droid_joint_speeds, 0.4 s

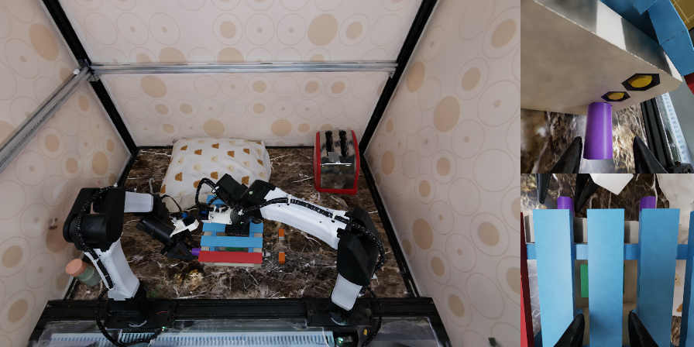R joints 56 98 84 -55 0 -33, 221 26 169, 20 32 -93, 98 -4 20, 42. L joints 0 109 50 -68 52 95, 178 169 62, -37 -79 -49, -84 6 53, 46. Camera -151 -56 866, 64 -1 -76, -1 -100 0

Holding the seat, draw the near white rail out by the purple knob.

[-0.01, 0.01, -0.06, 0.07, 0.00, -0.01, 0.56, -0.06, -0.01, -0.05, 0.11, 0.03, -0.08, 0.53]
